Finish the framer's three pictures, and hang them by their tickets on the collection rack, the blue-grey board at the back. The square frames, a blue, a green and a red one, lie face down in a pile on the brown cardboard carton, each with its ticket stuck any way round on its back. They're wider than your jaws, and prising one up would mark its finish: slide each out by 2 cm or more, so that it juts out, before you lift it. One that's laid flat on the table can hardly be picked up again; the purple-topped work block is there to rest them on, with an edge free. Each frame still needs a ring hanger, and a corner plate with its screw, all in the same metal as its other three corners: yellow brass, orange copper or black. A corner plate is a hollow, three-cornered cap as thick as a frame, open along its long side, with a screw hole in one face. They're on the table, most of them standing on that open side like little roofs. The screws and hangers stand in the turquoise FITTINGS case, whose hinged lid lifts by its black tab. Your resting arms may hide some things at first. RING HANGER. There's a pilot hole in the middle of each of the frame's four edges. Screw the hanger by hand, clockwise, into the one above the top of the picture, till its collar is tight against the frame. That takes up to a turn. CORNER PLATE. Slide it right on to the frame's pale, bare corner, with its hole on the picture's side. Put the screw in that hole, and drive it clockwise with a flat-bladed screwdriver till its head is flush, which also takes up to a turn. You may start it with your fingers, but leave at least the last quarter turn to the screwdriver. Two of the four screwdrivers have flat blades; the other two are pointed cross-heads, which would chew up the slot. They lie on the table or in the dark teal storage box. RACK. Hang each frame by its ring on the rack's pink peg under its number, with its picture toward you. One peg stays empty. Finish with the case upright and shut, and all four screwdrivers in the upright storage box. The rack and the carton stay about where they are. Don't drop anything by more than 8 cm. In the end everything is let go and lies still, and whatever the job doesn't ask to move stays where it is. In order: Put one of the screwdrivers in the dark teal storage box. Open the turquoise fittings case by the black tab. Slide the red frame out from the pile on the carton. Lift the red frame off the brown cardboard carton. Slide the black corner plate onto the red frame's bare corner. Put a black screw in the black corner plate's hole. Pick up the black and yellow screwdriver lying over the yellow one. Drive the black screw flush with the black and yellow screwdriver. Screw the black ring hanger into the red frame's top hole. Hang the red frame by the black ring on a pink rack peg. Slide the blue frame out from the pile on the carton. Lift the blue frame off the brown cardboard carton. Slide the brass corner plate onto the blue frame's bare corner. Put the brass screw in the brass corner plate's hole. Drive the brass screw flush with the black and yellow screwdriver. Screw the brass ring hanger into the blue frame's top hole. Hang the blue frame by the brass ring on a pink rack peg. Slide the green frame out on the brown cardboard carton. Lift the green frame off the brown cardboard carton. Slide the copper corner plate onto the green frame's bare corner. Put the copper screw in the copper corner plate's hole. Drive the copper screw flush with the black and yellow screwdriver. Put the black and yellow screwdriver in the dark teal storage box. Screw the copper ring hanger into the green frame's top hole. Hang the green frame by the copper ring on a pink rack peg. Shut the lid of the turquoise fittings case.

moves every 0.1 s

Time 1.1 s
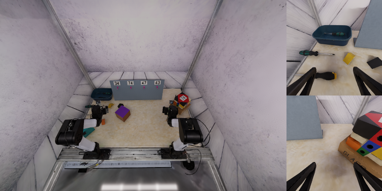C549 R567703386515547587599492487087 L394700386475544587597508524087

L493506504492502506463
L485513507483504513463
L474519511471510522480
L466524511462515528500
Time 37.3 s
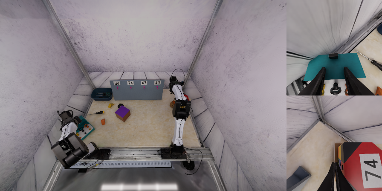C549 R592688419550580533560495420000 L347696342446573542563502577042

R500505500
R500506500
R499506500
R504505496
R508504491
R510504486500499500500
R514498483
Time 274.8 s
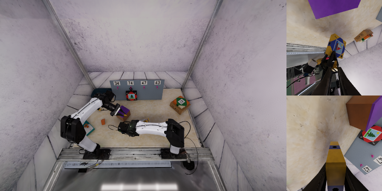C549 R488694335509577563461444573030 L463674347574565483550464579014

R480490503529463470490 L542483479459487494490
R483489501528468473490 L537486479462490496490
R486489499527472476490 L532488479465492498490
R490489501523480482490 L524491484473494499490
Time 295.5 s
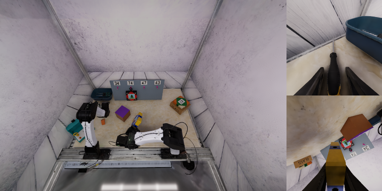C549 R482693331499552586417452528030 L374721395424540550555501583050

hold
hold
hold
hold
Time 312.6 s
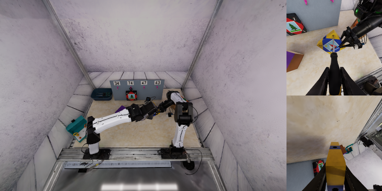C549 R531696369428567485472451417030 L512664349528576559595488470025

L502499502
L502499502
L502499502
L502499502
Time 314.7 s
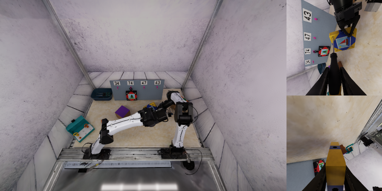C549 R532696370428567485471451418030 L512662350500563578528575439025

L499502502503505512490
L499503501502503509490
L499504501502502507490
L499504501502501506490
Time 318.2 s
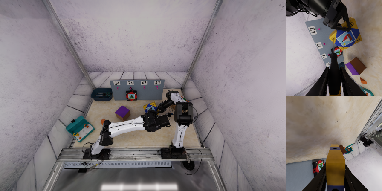C549 R531696369428568484472451417030 L515661350497550587482585451025

L486500498492487484490
R501500502 L484497494494489489490
R501500503 L482494489495492493490
R502500504 L483491486496494495490
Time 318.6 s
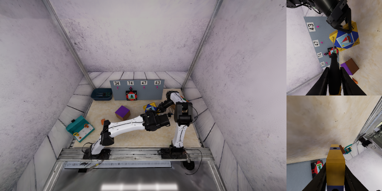C549 R531696368428567482474450417030 L514661348497553585495584447025

R502501505 L484489483497496497490
R503501506501503500490 L485489485497497498490
R503502508502503500490 L485490488497498500490
R504504508502503499490 L484491490497498501490
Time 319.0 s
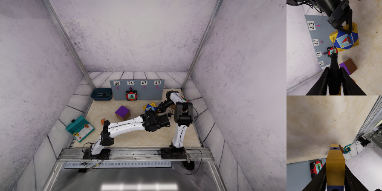C549 R530695367427566482475450417030 L514660348497553584498584447025

R504504508502503499490 L484492490497498501490
R504504507501503499490 L484492490497498501490
R503504505 L484492490497498502490
R502503503 L485493490497499502490
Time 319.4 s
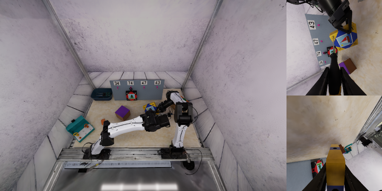C549 R530695369427567484473451417030 L513659347497554584501584446025

R502503502 L486494492497500503490
R502502501 L487497494498500504490
R502502500 L489497496498500503490
R501502499 L492499497498500502490
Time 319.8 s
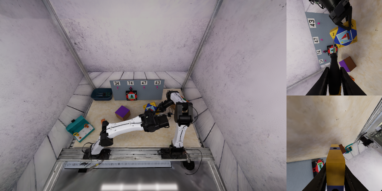C549 R531695369427567485472451417030 L510657345495554584500584446025

R501502499 L496502498
R500502499 L499504499
L501505500
L501503500
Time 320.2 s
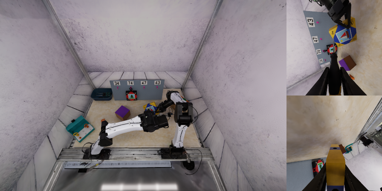C549 R531695369427567485472451417030 L509658345495555583499583445025

L502502501
L502500501
L502500501
L502499501
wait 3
L497495493
L493491484500500501490
L486488487501496497490
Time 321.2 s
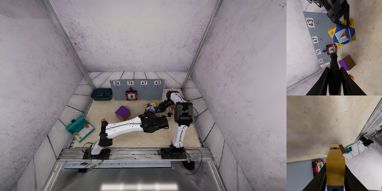C549 R531696369427567485472451417030 L510657343495556583499583444025

L480486493503491493490
L470488512506484486490
L463490527508478481490
L447494544511472476490
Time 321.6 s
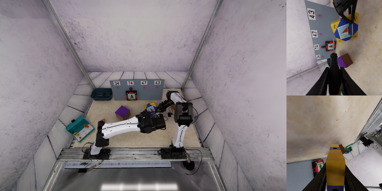C549 R531696369427567485472451417030 L502656345491555583515583447025

L438495554514468472490
L430499555516467471490
L430500553518468469490
L432505549519469468490
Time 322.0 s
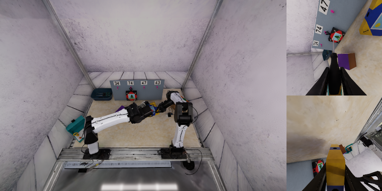C549 R531696369427567484472451417030 L477659361474550583550580467025

L432508546520469469490
L432512545521470469490
L431514544522470470490
L430516542523471471490
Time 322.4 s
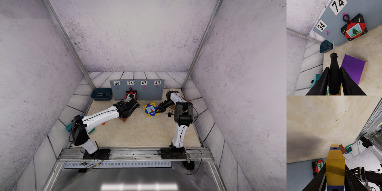C549 R531696369427567484472451417030 L452665374460546579575566499025

L431515541523471471490
L431516540524473472490
L431518540524474473490
L431521538525476475490
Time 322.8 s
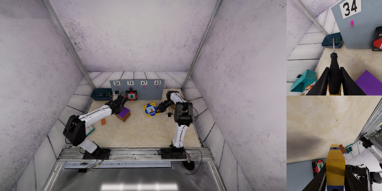C549 R531696369427567484472451417030 L425673385445543572582545535025

L432522537525477476490
L432526534525478479490
L432532533524479481490
L433543528521480484490
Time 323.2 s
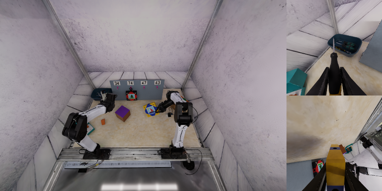C549 R531696369427567484472451417030 L400681393434539564574520564025

L433549524520481486490
L439552515517483489490
L444554509515484491490
L460551504511489493490
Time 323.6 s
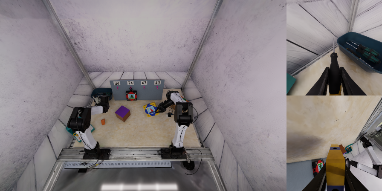C549 R531696369427567484472451417030 L378699396425539553560506580025

L473547503509492495490
L487543500505496497490
L495542498501499498490
L499531498
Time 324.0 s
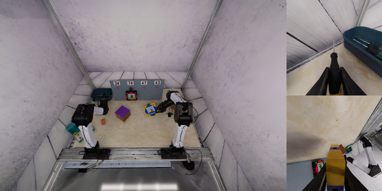C549 R531696369427567484472451417030 L374711396423540550556503583025

L499520498
L499511499
L498509499
L498510498
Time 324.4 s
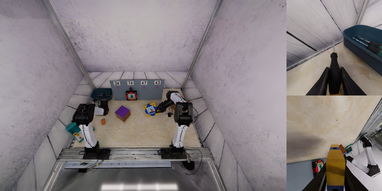C549 R531696369427567484472451417030 L374712396424539551556501583025

L498511497
L499509497
L500505498
hold
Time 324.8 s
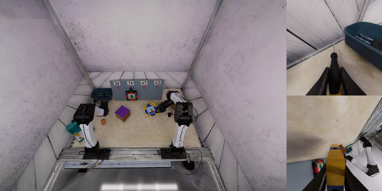C549 R531696369427567484472451417030 L373715395424540551556502583025

hold
hold
L500505500
L500509500501500500490
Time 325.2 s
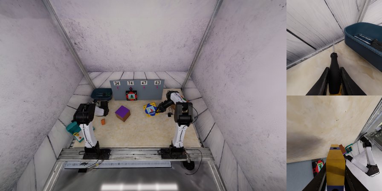C549 R531696369427567484472451417030 L373715396424540551556501583025

L500512500
L500511500
L500508501
L500506501
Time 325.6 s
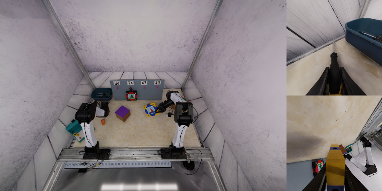C549 R531696369427567484472451417030 L374719395424540551556501583025

L500507501
L500506500
L500504500
hold
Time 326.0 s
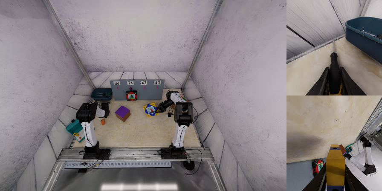C549 R531696369427567484472451417030 L374721395424540551556501583025

L500500500499500500526
L500501500499500500526
L500501500499500500523
hold
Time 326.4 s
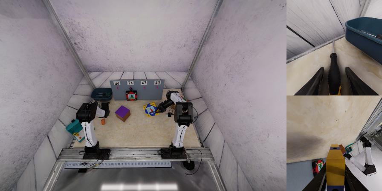C549 R531696369427567484472451417030 L374721395424540551556500583050

hold
hold
hold
hold
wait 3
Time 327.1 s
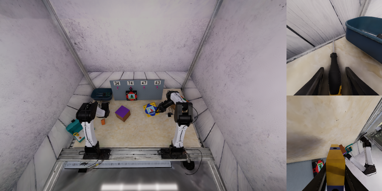C549 R531696369427567484472451417030 L374721395424540551556501583050

hold
hold
hold
L500491499
L500482499499500500500
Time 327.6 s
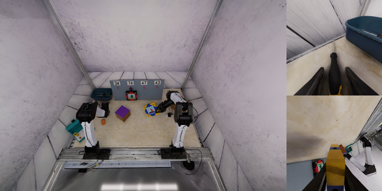C549 R531696369427567484472451417030 L374721395424541550556502583050

L500473499
L500463500500500500500
L500460499502500496500
L500465496502500491500
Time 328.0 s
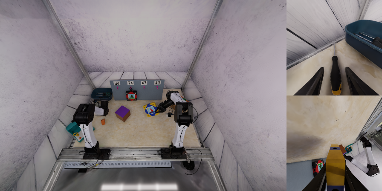C549 R531696369427567484472451417030 L373714395424543549556503583050

L499473481501499482500
L499478468500497474500
L504475455501494468500
L510475445501492464500
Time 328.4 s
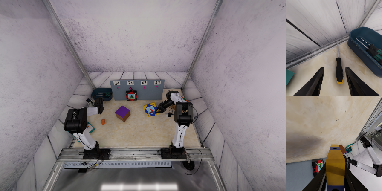C549 R531696369427567484472451417030 L371703387433557548550486585050

L517482435498489461500
L522489427495486458500
L520495420493480458478
L518494417493475458478
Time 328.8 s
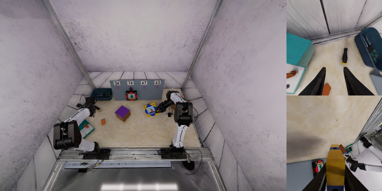C549 R531696369428567484472451417030 L374696368452578539527471592035

L509494420495469461488
L502496422495465464500
L494502429496461468500
L490506434496460471500
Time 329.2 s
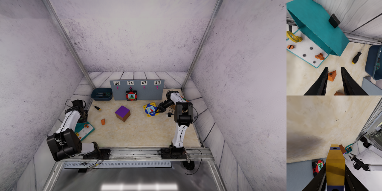C549 R531696369428567484472451417030 L369695346468592521480472594029

L485511440497460474500
L481513444498460476500
L482516452499463479500
L484518458499468480500
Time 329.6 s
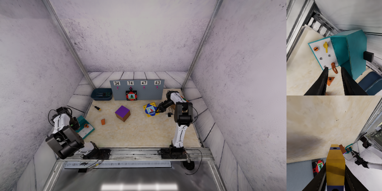C549 R531696369428567484472451417030 L359699328483598508436482575029

L491514469500476484500
L493509477500482488500
L500503488501491493500
L504499495501496495500
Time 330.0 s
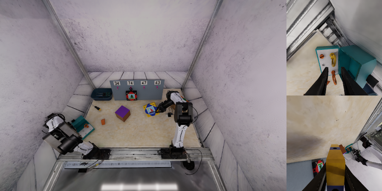C549 R531696369428567484472451417030 L355703321491599505422490561029

L507498499501499497500
L507498499500499497500
L507498498
L507498498
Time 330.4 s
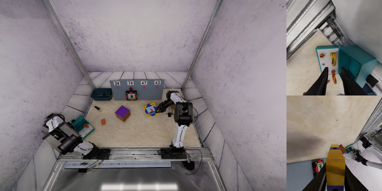C549 R531696369428567484472451417030 L355703321493600506421491560029

L506498498
L504498499
L502498500
hold
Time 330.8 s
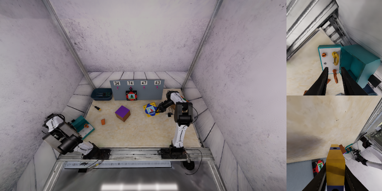C549 R531696369428567484472451417030 L356703321495600505420493560029

hold
hold
L498503500503492497500
L497507501505482493500
L494512502506478492500
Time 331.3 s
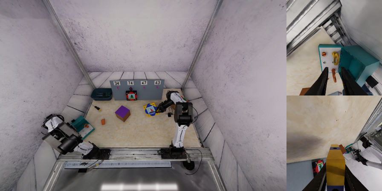C549 R531696369428567484472451417030 L356703321497600508415493553029

L492518503506477491500
L493523505505484495500
L493526506504490498500
L499528504501495498500
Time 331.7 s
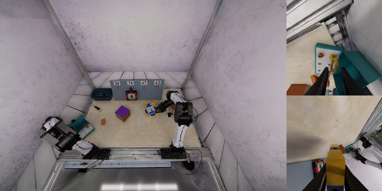C549 R531696369428567484472451417030 L354708322501599512408496538029

L504531501499498497500
L504524500499499497500
L503516500
L501509500
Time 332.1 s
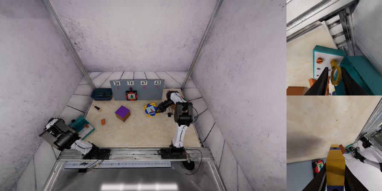C549 R531696369428567484472451417030 L355712322502599511407498537029

L502508500
L503508499
L503508499
L503507499
